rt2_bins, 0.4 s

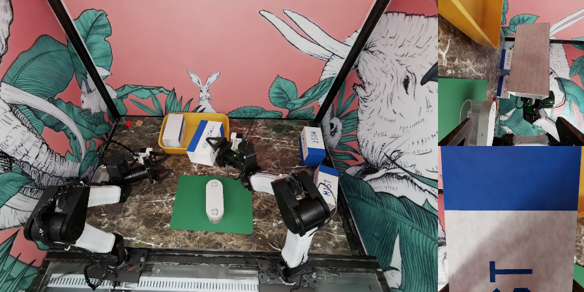R 410 3 192, 56 82 -12, -1 -14 -99, 79. L 327 168 164, 52 -85 -12, 11 -8 99, 94. Camera -106 -73 878, 60 5 -80, 8 -100 0

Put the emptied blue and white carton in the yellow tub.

0 128 128 129 129 127 128 54 130 109 121 114 132 128 1
